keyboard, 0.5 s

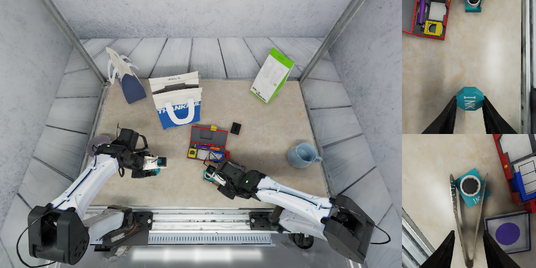R 100 816 142, -24 96 15, 52 0 85, 47. L -202 771 198, 43 90 0, 0 1 -100, 40. Camera 850, 0 90 43, 100 0 0

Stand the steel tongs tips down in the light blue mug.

R> a4 f10 w2 L> x40
